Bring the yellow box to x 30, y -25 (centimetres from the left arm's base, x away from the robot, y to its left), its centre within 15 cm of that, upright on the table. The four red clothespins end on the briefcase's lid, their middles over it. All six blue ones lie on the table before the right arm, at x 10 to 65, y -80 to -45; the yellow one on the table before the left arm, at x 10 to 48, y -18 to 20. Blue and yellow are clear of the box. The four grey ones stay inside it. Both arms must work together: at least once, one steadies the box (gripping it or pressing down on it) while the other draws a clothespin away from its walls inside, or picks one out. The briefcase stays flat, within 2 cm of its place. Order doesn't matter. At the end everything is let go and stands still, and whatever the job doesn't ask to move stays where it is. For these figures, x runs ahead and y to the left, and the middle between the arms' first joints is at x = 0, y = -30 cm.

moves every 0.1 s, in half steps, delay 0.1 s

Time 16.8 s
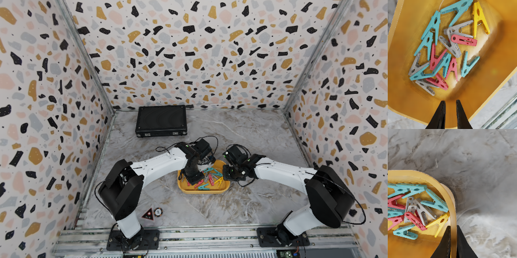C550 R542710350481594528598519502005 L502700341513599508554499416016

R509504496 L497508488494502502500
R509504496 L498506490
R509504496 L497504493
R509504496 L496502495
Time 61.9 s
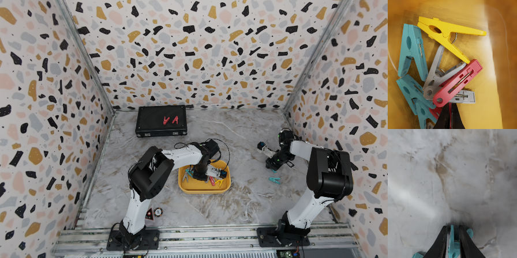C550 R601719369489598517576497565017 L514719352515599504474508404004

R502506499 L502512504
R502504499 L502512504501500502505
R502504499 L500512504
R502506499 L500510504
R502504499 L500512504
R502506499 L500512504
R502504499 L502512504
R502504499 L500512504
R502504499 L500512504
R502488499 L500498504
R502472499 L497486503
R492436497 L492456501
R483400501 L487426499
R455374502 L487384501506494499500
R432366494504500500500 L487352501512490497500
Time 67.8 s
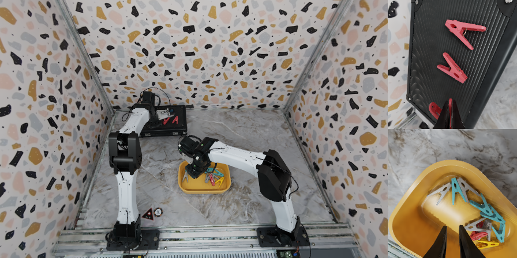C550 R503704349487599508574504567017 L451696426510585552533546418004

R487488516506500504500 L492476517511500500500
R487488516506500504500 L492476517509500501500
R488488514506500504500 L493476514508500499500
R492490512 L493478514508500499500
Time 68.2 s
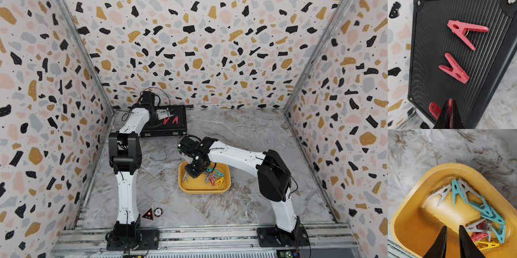C550 R502703350486599509574504567017 L450695427511584553533548418004

R497496508 L495484509
R498498505 L498490505
L501492502
L503494501
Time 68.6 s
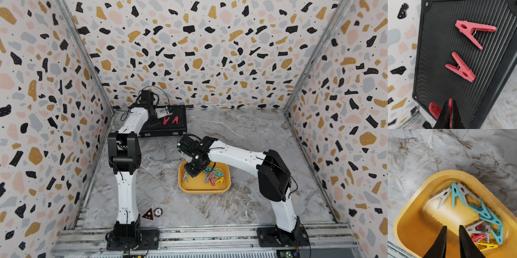C550 R502702351485598511574503567017 L450694429511583555533549419004

L502494499
L500494500
L502494499
L502494499
L502496499
L500494500
L500496500
L500496500
L500496500
L500496500
L500496500
L500496500
L500496500
L500496500
R498520501498500496500 L500500500
R494538502498500494500 L500506500
R493558505497500493500 L502512499
R494560507497500493500 L502518499
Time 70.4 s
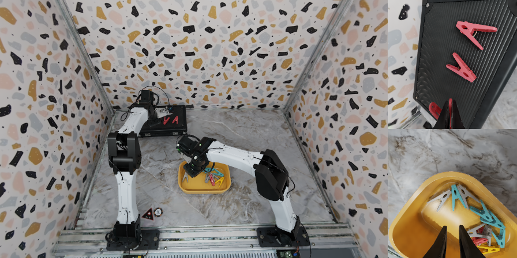C550 R501707351488599509574503567017 L450694429511582556533550420004

R495542504 L500522496
R495532504499500498500 L501530493
R495526504499500498500 L501532491
R499526503 L501528493
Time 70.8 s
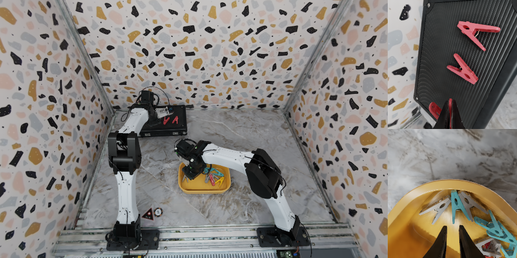C550 R500714352490599508574502567017 L450695430511582557533551420004

R501528502 L499530494
R501520502 L501530493
R501518502499500498500 L501532491
R502518499 L501532491494502502500
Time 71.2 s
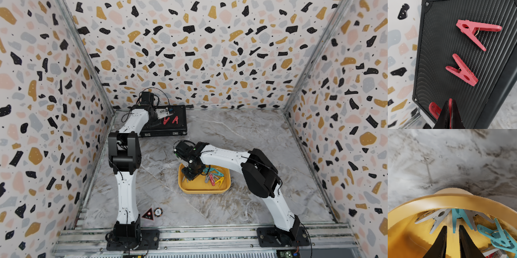C550 R499717352490599508574502567017 L450696430511581557533551421004

R504522498 L501530491
R504522498 L501530491
R504516498498498496500 L501532491
R504512498 L500532489
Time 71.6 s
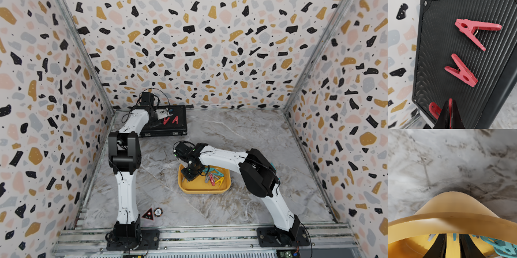C550 R499719352491599508574502567017 L450697430511581557532552421004

R504514498 L500532489
R506514498498500496495 L500530489494500501514
R505514496498500496495 L500530489494500501514
R505514496498500496493 L500530489494500501510
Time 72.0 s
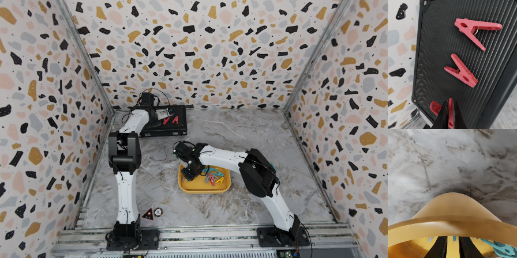C550 R499719353491599508574501567012 L450697430511581557532551421016

R505514496498500496494 L501526491
R505514496497500497495 L500516496
R504514494497500497495 L500508500
R503514492 L500508500
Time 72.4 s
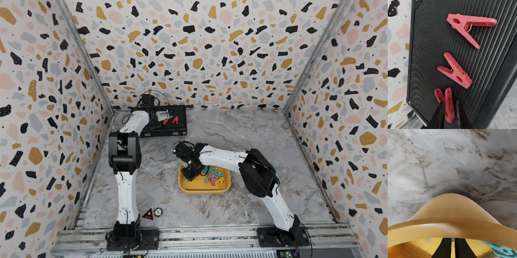C550 R499719353491599509574500567004 L450699429511582556532550420017

R503512492 L499508498
R506512493 L499508498
R506512493497500497505 L499508498
R506512493 L500506500
R506512493 L500504500
R506512493 L500506500
R506512493 L500504500
R506512493 L500504500
R507512495 L500504500
R507512495 L500504500
R507512495
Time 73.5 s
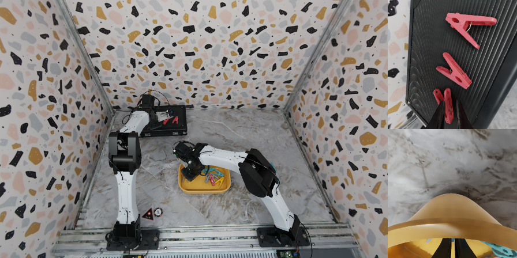C550 R499719353491599509574500567004 L450700429511583555532550419017

R506512493
R507512495
R507512495
R506500493 L498482501
R508486492 L500464500
R511456489 L513442484497496497500
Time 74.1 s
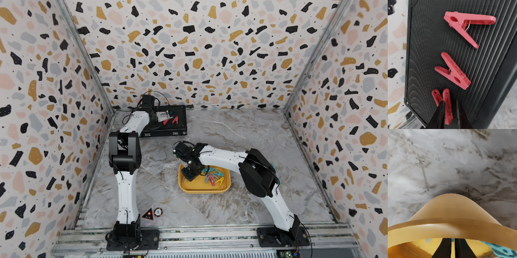C550 R500719353492599509574500567004 L450699428511583555532549419017

R511424489 L529426470495492493500
R509396490 L543442447491486489500
R504376494502498504500 L558446432490482487500
R508366492 L564446425491480484500
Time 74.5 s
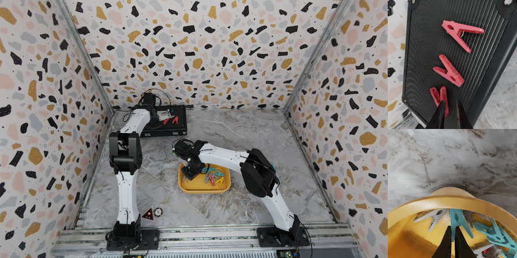C550 R500712353494600507574499567004 L456697422512586549537542417017

R532372497502494506500 L560454422491478484500
R559380505502494506500 L555464425489474485500
R575390507502492506500 L549472425489474485500
R590412518502494506500 L550472429489474485500
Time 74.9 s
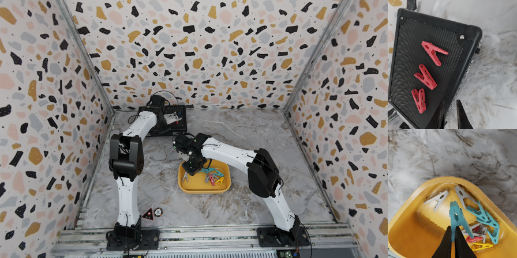C550 R506700354494600507572500569004 L467696411514589544547533418017

R597438518502494504500 L550470429489474485500
R598456515502492504500 L551466431490474487500
R564460508504492505500 L534466447493478490500
R557456513507490510500 L533470445493478490500
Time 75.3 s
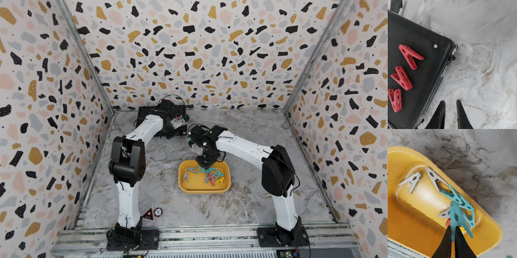C550 R520700357497600503572500569004 L475696402516591539554525420017

R560452518509490511500 L534472442493476490500
R576452520507490512500 L542474430491474489500
R558450519509492511500 L534472447494480492500
R558454519509492511500 L536470446493480490500
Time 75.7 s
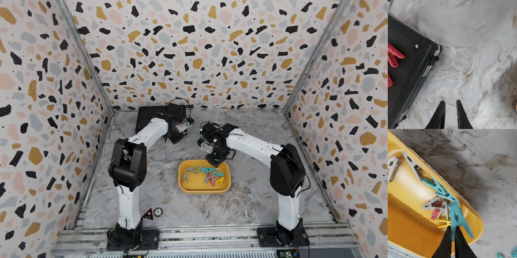C550 R531699361496600503571500570004 L482696394516592535561518423017

R560458518508490509500 L535474444492478491500
R572460517508490509500 L542476430489474489500
R558458514508492509500 L529474444492480492500
R561458515508492509500 L534474442492480492500
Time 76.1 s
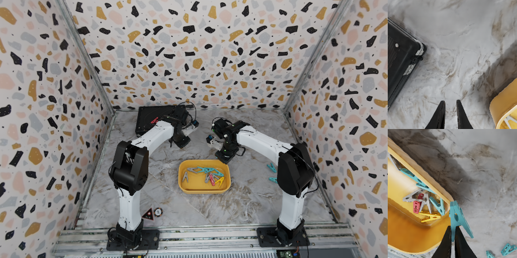C550 R542699365496600503570501571004 L490696386518593531567512427017

R561460515508490509500 L533474440492476491500
R572464515508488508500 L540478431489474489500
R557462511508490508500 L529476444492480492500
R557464513509490507500 L531476445491478493500
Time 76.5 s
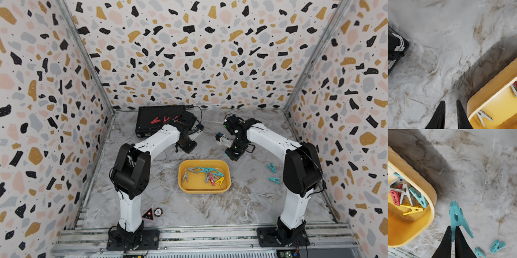C550 R553699369495600503569501572004 L497696378519594527573505432017

R559468512510490509500 L532478443491476493500
R571472513508488509500 L540478431488474492500
R555468511509492507500 L529476444492480492500
R554472514509490507500 L530476442491478493500
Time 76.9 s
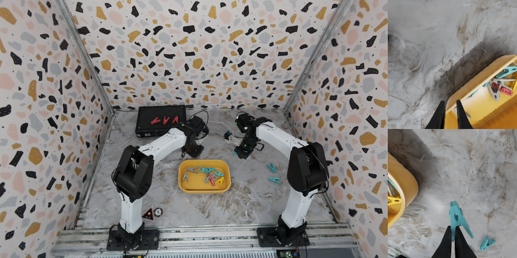C550 R565700372494600503568502574004 L506697369520596522578498438017

R556478513509488507500 L530478442491476493500
R568484517509488507500 L538480432488474492500
R555482511509492505500 L529478444491480493500
R553490512509492505500 L528478443489478494500
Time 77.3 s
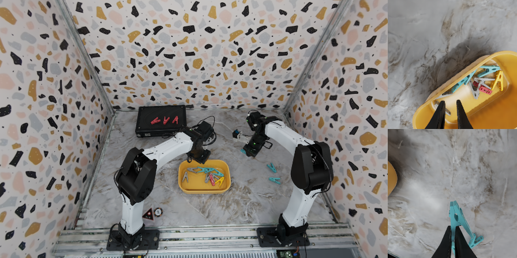C550 R576701376493600504566501575004 L513697361520596518583493444017

R554498514507488506500 L530478442488476492500
R565508516504488505500 L539478433486474493500
R553504512504492505500 L531476445491480493500
R550512511502492504500 L532482447491482493500
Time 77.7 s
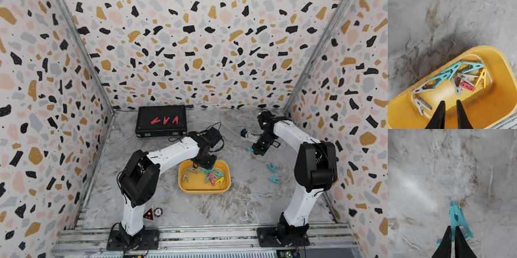C550 R585704378493600505565501576004 L518697353520597514586489451017

R551514513504490505500 L533486451491480493500
R555518516504488505500 L535492450491480493500
R547512515504492505500 L528492458491484495500
R540506513504492505500 L525500466494488496500
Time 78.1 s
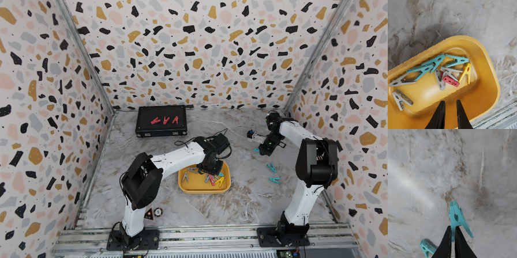C550 R596710381492600504563502578004 L525697345522597511589484457017

R530500513506492504500 L518506475497490497500
R526496515506492504500 L515510479497492499500
R522492517507492506500 L511514480498492501500
R520486517507494506500 L507516482498494501500
